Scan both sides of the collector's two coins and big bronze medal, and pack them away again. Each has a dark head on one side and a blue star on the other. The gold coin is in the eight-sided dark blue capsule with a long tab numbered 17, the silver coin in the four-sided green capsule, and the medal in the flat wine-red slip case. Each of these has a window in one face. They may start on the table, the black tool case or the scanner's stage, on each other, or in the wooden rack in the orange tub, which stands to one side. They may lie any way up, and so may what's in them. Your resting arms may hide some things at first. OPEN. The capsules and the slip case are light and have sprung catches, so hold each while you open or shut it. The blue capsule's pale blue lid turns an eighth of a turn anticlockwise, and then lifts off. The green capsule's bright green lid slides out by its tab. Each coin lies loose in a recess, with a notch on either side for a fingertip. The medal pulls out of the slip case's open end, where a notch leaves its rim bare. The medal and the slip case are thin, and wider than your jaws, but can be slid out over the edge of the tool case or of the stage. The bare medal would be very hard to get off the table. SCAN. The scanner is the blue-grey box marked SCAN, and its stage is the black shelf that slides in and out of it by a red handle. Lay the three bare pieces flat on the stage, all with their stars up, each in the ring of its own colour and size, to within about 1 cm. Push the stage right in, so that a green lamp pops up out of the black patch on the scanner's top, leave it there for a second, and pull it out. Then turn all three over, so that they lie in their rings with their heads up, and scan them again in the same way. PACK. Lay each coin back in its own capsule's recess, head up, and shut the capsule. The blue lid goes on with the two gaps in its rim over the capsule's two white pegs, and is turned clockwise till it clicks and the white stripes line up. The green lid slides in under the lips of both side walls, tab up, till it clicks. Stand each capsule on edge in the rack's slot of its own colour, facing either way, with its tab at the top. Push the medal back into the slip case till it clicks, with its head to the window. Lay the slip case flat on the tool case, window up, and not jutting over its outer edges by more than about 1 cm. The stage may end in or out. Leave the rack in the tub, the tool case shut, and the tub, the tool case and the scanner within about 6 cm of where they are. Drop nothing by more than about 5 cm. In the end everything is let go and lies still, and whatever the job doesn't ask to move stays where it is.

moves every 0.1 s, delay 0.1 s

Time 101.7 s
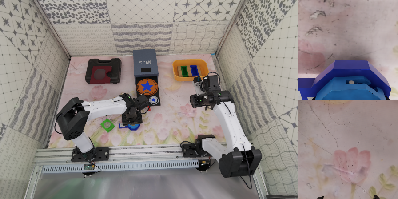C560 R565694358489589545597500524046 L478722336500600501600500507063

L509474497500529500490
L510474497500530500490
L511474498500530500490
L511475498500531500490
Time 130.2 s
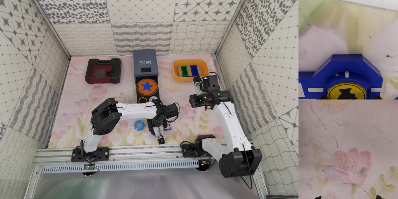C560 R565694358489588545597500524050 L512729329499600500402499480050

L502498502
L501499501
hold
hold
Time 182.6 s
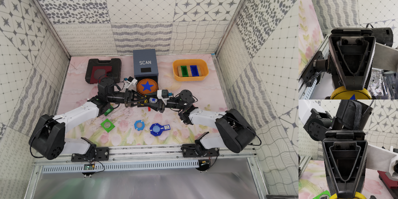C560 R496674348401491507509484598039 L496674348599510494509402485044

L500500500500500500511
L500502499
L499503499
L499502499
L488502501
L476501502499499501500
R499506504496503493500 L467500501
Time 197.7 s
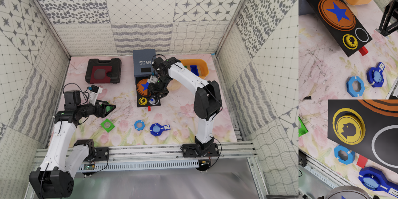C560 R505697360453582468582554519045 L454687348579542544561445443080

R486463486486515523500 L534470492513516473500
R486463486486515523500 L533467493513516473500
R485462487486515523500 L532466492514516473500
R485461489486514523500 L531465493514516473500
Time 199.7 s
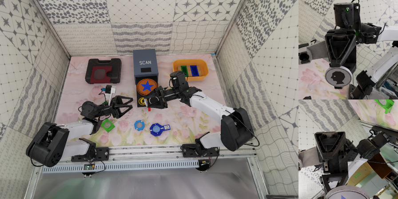C560 R498679346404523482529576442045 L480674344597483518505443418080

R495473498504499509500
R496476498505498507500
R497480497505498506500
R497481496506497505500
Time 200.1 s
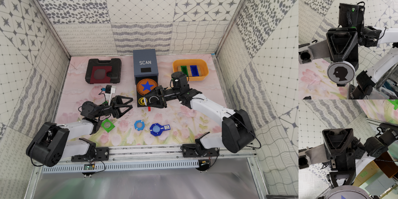C560 R497677347404521483526576441045 L480674344597483518505443418080

R497482496506497505500
R498484496505497504500
R499487499504498503500
R499490500503499502500
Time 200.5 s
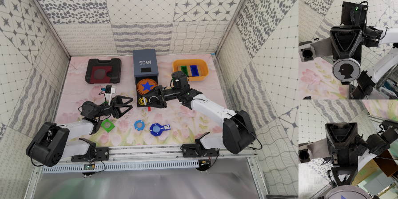C560 R497675345403518482525579444045 L480674344597483518505443418080

R499493502
R499495501
R500498501
hold
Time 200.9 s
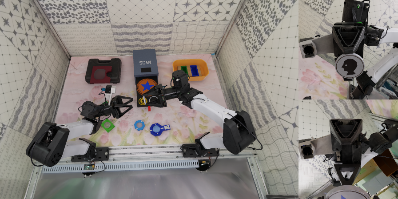C560 R496673346403517482525580445045 L480674344597483518505443418080

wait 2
L514499502499500501500
L524498503
L524499503498499501500
L521501506498497502500
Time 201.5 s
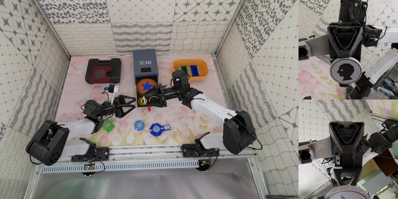C560 R496673346403517482525580446045 L486672343597483515502442418080

L518502507499496502500
L518500508500497501500
L513502506
L509502505
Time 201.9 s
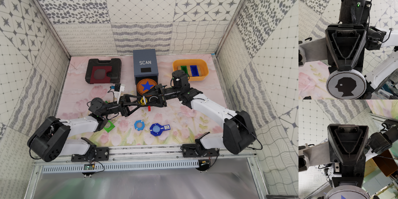C560 R496673346403517482525580446045 L491672345597484517504441420080

L508500503
L509499502
L510499502
L509500502
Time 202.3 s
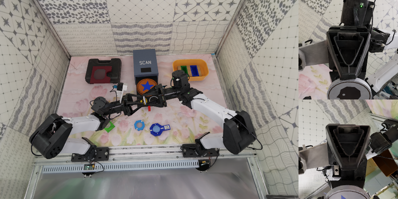C560 R496673346403517482525580446045 L494672346597484518505441420080

L507500502
L504501501
L502502501
L501501500
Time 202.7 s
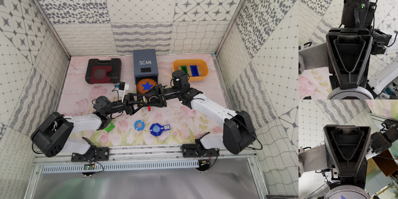C560 R496673346403517482525580446045 L495672347597484518505441420080

L501499499502500500500
hold
hold
hold
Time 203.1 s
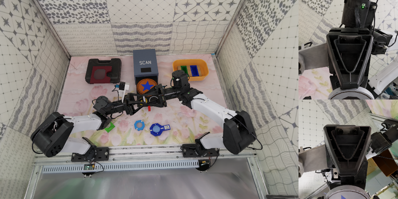C560 R496673346403517482525580446045 L496672346597484518505441419080

hold
L500499499502500500460
L500499500501500500460
L500499500501500500477
L500499500501500500494
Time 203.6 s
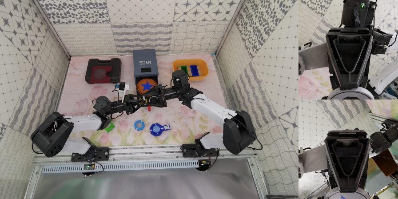C560 R496673346403517481525580446045 L496672346597484518506442419046

L500499500501500500495
L500499500501500500495
L500499500500500500505
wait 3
R499500500500500500517
R499501500500500500517
R499501500500500500512
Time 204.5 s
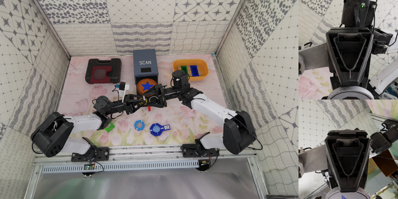C560 R496672346403517482525581446061 L496672347597484518506442419046

hold
L499498499
L499498499
R511500502 L499498499
R523498505499501500500 L499498499
R532496504 L501505504500500507500
R536494502 L503511509499499515500
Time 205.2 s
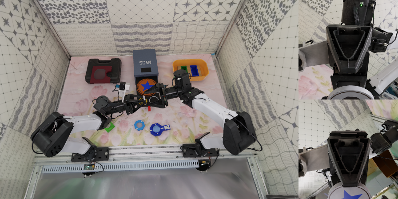C560 R502671349403517486523581446062 L496672347597487518507442419046

R533501496504496493500 L506517512498500523500
R531510493508493487500 L507526513497500528500
R531517491511492482500 L507538512494501531500
R533528489510493478500 L507547510492501533500
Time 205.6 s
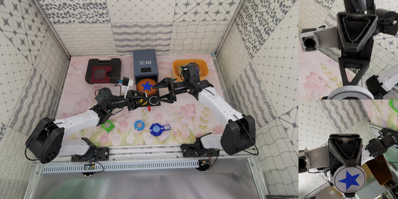C560 R511669353405528487531586459062 L499671351598506519519446418046

R535534486509494476500 L505548510492501534500
R536532486510494475500 L505548510492501534500
R536529489511494475500 L503548510492500534500
R536527492511494475500 L502548507492501534500
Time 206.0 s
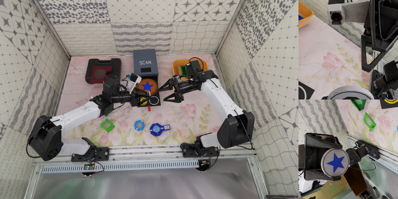C560 R520674352413547491548583472062 L502677356593531519533449420046

R536526493511494475500 L501546507493501534500
R536524494511495476500 L500544507493501534500
R536523495512495476500 L498542507494501534500
R537520495513495476500 L497542506494500533500
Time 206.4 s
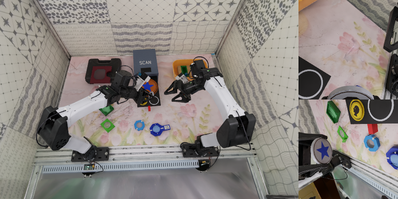C560 R530680354427569498568572489062 L505686361579560517548459422046

R537518495514495476500 L495541506493500533500
R537518496514496476500 L495541505493500533500
R537519496513496476500 L494539505493500534500
R538521497512496476500 L493538505493500534500
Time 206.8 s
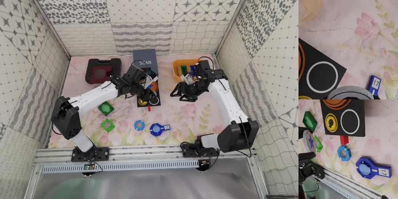C560 R538682355441580510581559503062 L508691365562577515557469424046

R538523498512496476500 L491538504493500534500
R538524499512496476500 L490538504493500534500
R538523499513496476500 L488539502492500535500
R538521501514497476500 L487538502492500535500
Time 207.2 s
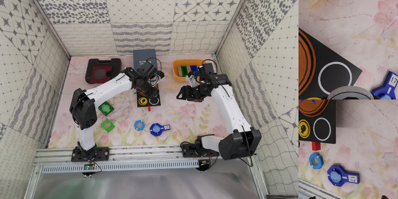C560 R548686355458588522591540514062 L511698370540591512563483424046

R536520502513497477500 L485537499492500534500
R533518503512497479500 L482534496492499532500
R528516503509498481500 L480530493492499529500
R524515502507498484500 L479528491492499522500
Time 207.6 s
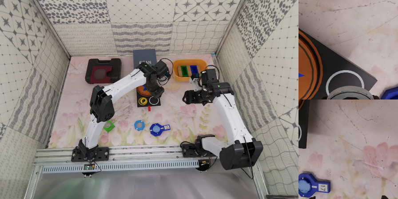C560 R557690357475590536596519521062 L513704373518598510565496424046

R520513501505498487500 L478526491493499517500
R517513500503498490500 L479526490493498513500
R515512499502499491500 L483526492494498510500
R513512498502499492500 L486528493494498509500
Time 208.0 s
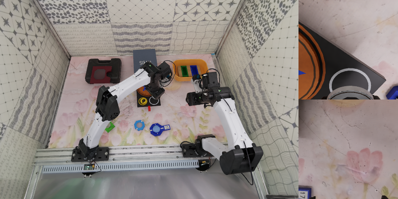C560 R561691358483589543597508523062 L511707372510599508565500424046

R512512498502499492500 L487527494494498508500
R512511498501499493500 L490523496495498506500
R509510498500500495500 L490522495495499506500
R507510497498500496500 L489520494495499507500
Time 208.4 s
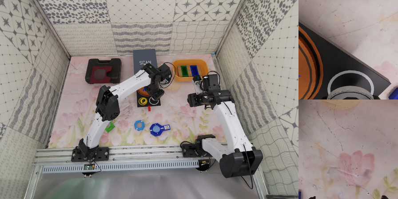C560 R563691359487587547597501525062 L511709372509599507565500424046

R505510496497500497500 L489517494495499507500
R504510496497500498500 L489517494495499507500
R503510495497500499500 L489517494495499506500
R503510495496500499500 L489517494495499507500
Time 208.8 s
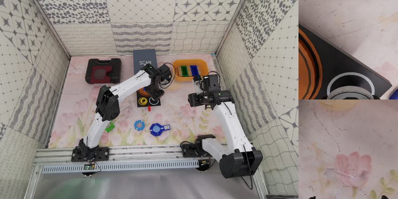C560 R564692359488587547597500525062 L510710372509599507565500424046

R503508495497500499500 L490516494495499506500
R502505497 L493512495497499505500
R501504497 L494507496498499503500
R500503498 L496502497
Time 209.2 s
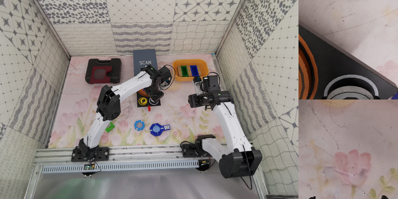C560 R565694358488588546597500525062 L509714371505600504565500424046

R500501498 L498500499
R500501498 L500498500
L500498500
L500498500
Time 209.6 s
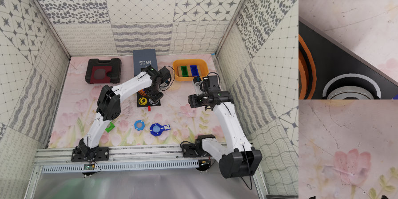C560 R565694358489588546597500525062 L509714371504600504566500425046

L500498500
L500498500
L500498500
L500498501
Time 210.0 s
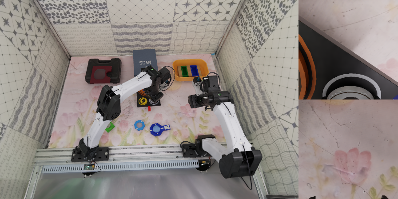C560 R565694357489588546597500525062 L508715370504600503566500425046

L501497501
L501496501
L501497501
L501497501
L501497501
L501497501
L501497501
L502499501
L502501500
L502501500
hold
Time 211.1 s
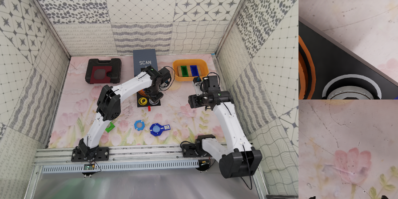C560 R565694357489588546597500525062 L509715371504600504566500425046

hold
hold
hold
hold
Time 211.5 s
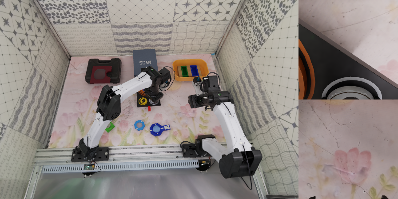C560 R565694357489588546597500525062 L509715371504600504566500425046

hold
R496501504505495498500 L500499500500500500514
R493503508511489496500 L500499500500500500512
R491503511516485494500 L497484502500501500508
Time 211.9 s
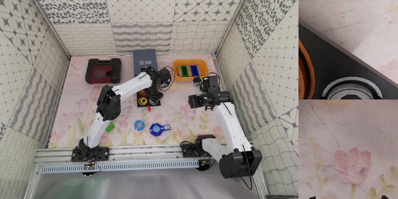C560 R564695357488588547596498527062 L509715371504600504566500425058

R489500515520482493500 L495470505500501499500
R491495516517486494500 L496470505
R491494518518486494500 L490477509501508496500
R490494519519485494500 L481488511500515494500
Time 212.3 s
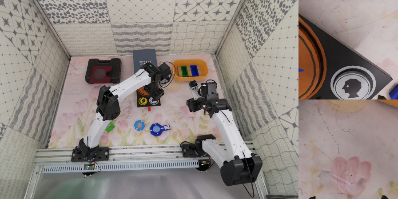C560 R562698359485580558590487541062 L507706373508599506564500423058

R489497519521482493505 L477490515501520491500
R489495519523481493505 L482485522503523486500
R486493521524480493500 L488484525505526484500
R485491521525479493500 L492487523505528483500
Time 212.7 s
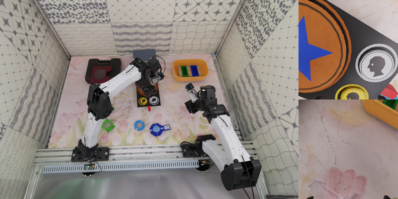C560 R560700362481573566582475551066 L498702378516598507553497415058

R484490521525479493500 L492492521505529483506
R484489521526478494500 L492494520505529483506
R484488521526478494500 L492495521505529482507
R484487520527478494500 L493495521506530482500
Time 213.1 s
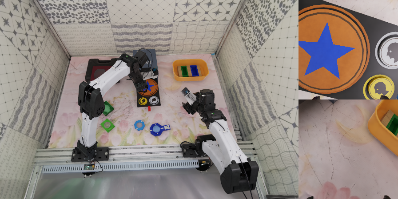C560 R557703366472562574570460560066 L492700385531595506532495405064

R483485520527477493505 L493497520505530481505
R482485519527477493505 L493500518505530481500
R482484518528477493500 L493503518505530481500
R482486517527477493500 L494507519504530482500
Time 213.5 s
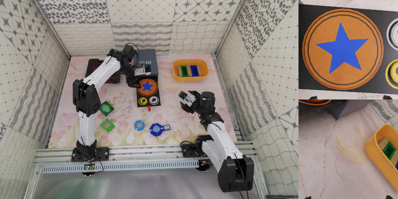C560 R553704370460548578555445562070 L485698392546589503509499400068

R483485516528477493500 L495511520503530482500
R483483515529477493500 L494515518502530482500
R482483514529477493500 L498514507500523486500
R482481513530477493500 L502511497498516490500
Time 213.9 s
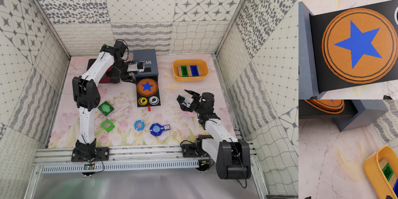C560 R550707374448538576540432562070 L479699401557582498487507401068

R482480513530477493500 L507508492496511493500
R483481511531477493500 L510507493496508494500
R483481510531477493500 L510507495496505495500
R484483508531477492500 L509510495495504496500
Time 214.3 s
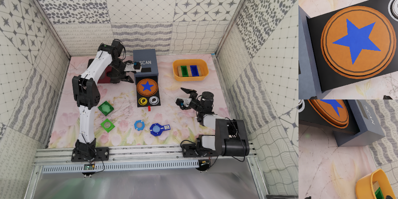C560 R546708378435527571525419553070 L479698400559580496481509402068

R484482508531477492500 L507510496495503497500
R485481509531477492500 L505507498496502498500
R485481510531477492500 L503502499
R486484509530477492500 L501498500
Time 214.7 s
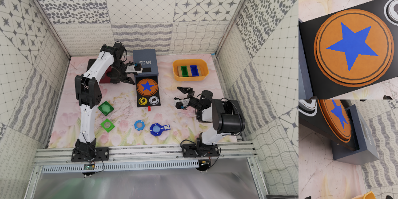C560 R542708381423517561511408538070 L481701399561578490478505403068

R486488507528477492500 L500497500
R486492505527478492500 L499498500
R490493501520483494500
R490496500518485495500
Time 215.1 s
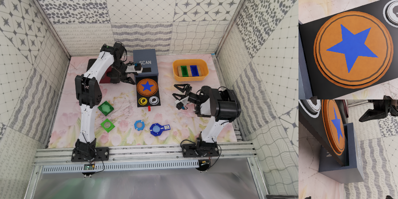C560 R538706384412509548499401516070 L481701399562578490478505403068

R490497500516485495500
R491501502515485495500
R491502502514485495500
R491504501512486496500
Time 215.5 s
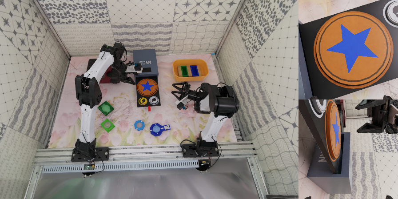C560 R537705386408506540494400501070 L481701399562578490478505403068

R491507500511486496500
R492507499508488497500
R494506497504491498500
R495505495501494499500
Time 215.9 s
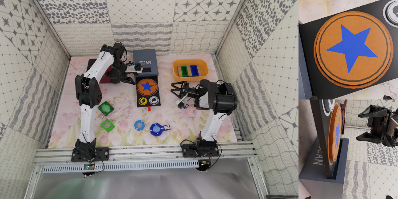C560 R535705387405506531490401489070 L481701399562578490478505403068

R496505495499496500500
R496503496499496500500
R497502496499497501500
R497502497499497501500
